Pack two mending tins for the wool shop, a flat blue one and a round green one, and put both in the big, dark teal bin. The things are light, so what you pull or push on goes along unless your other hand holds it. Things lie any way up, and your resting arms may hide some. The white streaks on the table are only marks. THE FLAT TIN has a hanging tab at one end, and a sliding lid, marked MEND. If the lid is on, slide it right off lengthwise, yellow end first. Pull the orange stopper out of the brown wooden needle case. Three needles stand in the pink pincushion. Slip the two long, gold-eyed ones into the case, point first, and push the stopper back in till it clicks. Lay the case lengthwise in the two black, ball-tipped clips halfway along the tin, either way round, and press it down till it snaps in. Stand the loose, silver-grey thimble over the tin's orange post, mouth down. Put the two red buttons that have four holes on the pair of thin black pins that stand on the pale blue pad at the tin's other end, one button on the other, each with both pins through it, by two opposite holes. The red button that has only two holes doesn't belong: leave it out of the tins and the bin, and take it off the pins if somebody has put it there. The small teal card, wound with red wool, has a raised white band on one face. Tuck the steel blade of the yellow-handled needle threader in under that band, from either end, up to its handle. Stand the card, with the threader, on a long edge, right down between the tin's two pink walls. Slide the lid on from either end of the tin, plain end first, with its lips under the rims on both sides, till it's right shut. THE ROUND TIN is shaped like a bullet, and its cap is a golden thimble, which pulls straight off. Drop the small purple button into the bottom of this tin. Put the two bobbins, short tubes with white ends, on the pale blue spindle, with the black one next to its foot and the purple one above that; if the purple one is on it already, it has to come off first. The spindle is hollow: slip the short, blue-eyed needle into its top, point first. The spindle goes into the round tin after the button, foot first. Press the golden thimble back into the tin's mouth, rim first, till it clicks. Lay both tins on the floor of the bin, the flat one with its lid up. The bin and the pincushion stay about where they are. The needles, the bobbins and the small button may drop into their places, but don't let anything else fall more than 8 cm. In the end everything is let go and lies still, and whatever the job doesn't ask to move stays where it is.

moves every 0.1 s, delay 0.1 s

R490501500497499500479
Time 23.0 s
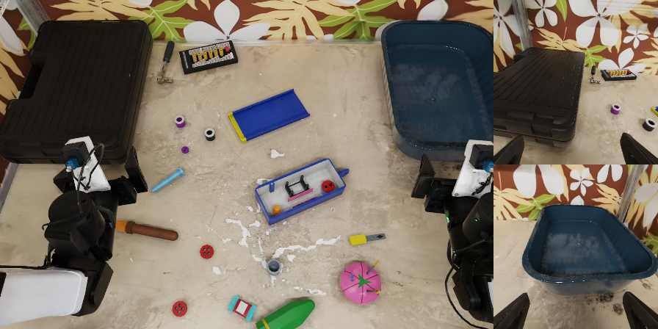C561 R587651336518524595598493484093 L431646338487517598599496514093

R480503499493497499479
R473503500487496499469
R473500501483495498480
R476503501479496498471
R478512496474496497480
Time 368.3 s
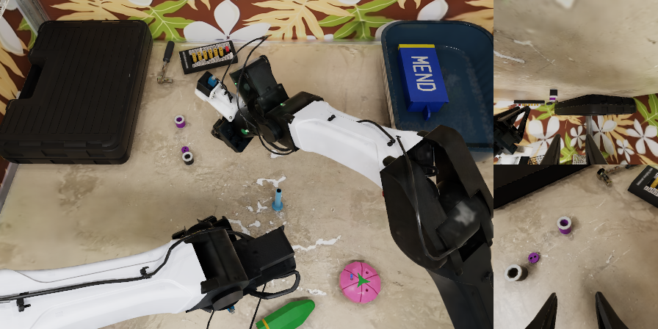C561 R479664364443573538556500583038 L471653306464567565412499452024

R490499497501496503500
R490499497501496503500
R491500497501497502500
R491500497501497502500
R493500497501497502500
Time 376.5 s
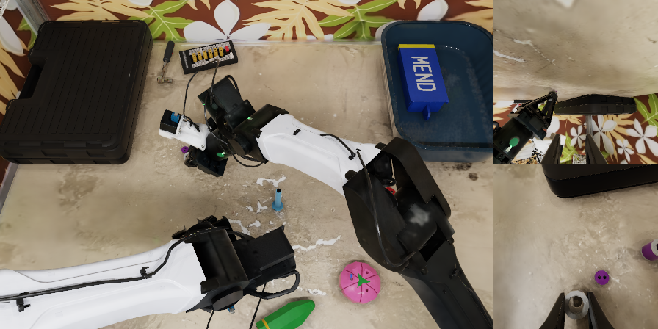C561 R464662348433573512519501598021 L471653306464567565412499452024

R525429490502491503500
R532451485501491502500
R539467477499490500500
R543473474499490501500
R542476475500489502500
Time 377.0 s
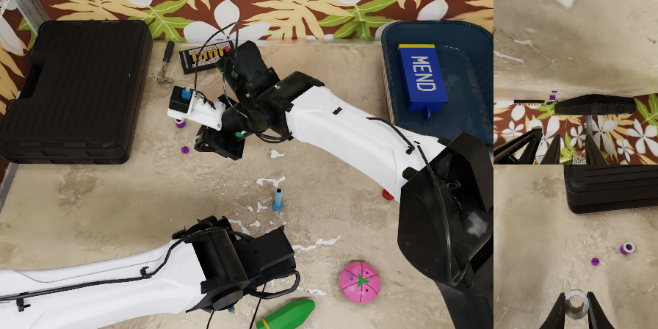C561 R477649342432573507512501599021 L471653306464567565412499452024

R541478476501489503500
R541481476502489503500
R527483482502491503500
R527484482502491504500
R529486480501490504500
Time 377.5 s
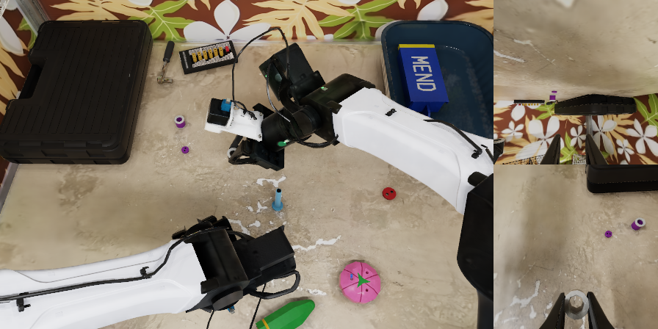C561 R489647336432573502505501600021 L471653306464567565412499452024

R538489475500490503500
R528485484501492504500
R527488483502492504500
R525492481501491504500
R528497478500491503500
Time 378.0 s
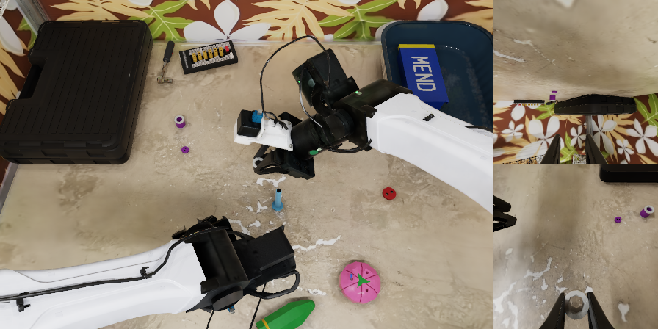C561 R502649328432574497497502600021 L471653306464567565412499452024

R524494483501492504500
R517496487501494504500
R510498489501495504500
R506500491500496504500
R503495495501496504500
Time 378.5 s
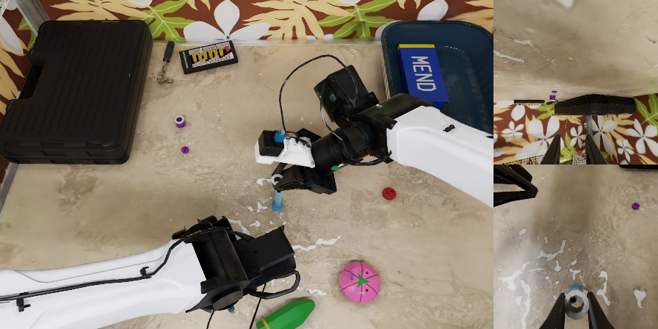C561 R508653324433574493493502600021 L471653306464567565412499452024

R501493499501497505500
R500494500501498505500
R500497499501498505500
R501498498500498504500
R500497499500498504500
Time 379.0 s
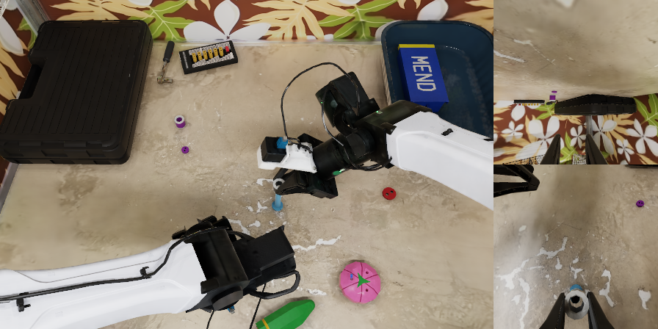C561 R508655324433574494492501600021 L471653306464567565412499452024

R500496500500498504500
R500496499499498504500
R501497498499498503500
R501498498499498503500
R501499498498498503500
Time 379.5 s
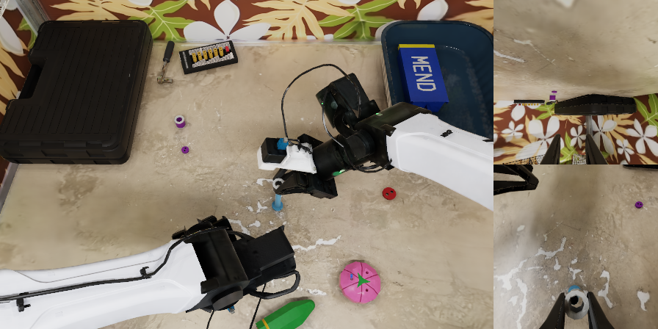C561 R508655325432573495491499600021 L471653306464567565412499452024

R501498498498499503500
R501497498498499503500
R501498497498499502500
R501497497498499502500
R501497498498499502500
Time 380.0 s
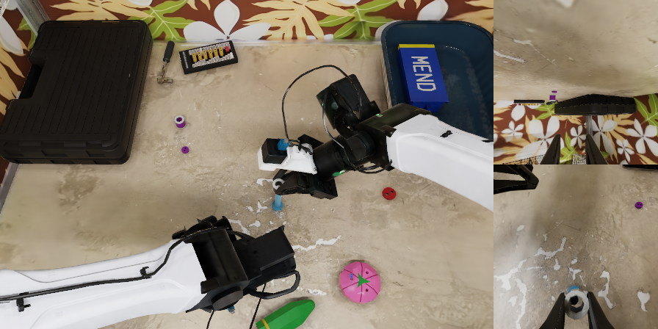C561 R508655325431572494491499600021 L471653306464567565412499452024

R501498498
R501499498
R500500498
hold
hold
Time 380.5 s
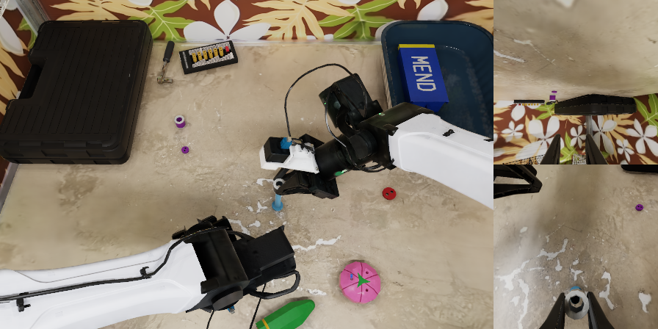C561 R508654324430571493491501600021 L471653306464567565412499452024

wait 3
R500500500
R500501500
R499501499
R498502498
R498503499
R499503500
R499504499
R499505499
R499505499
R499505500
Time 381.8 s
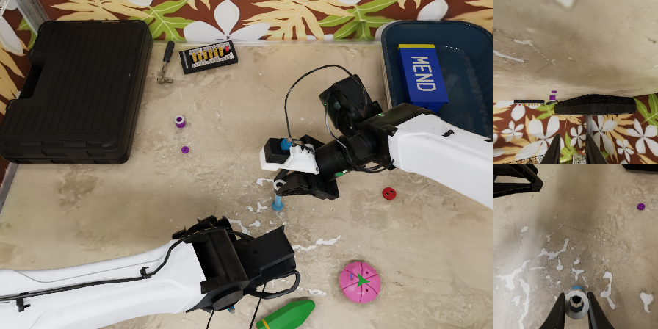C561 R508655324430571493491501600021 L471653306464567565412499452024

R499505500
R499506500
R499507499
R499507499
R499508499
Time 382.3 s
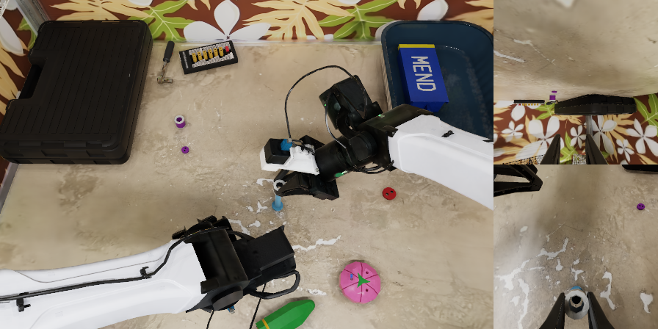C561 R508655324430571493491501600021 L471653306464567565412499452024

R499508500
R499508500
R499507499
R499507499
R499506499
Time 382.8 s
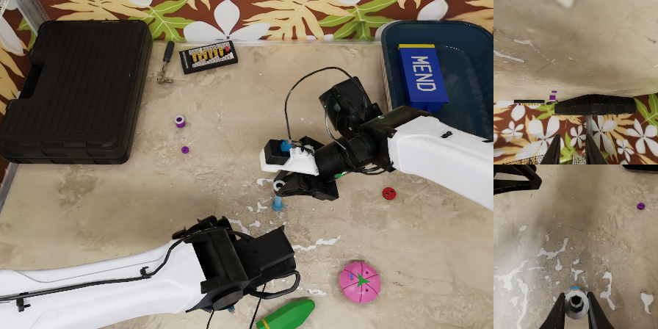C561 R508656324430571493491500600021 L471653306464567565412499452024

R499506499
R499505499
R499504499
hold
hold
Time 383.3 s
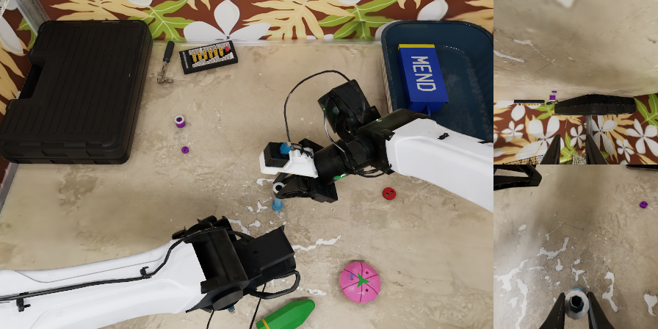C561 R508657324430571493490500600021 L471653306464567565412499452024

hold
hold
hold
R501504501501500497500 L493500491499498498500
R502507501502500494500 L486500482499496496500
R502506501502500495500 L478501491498491492507
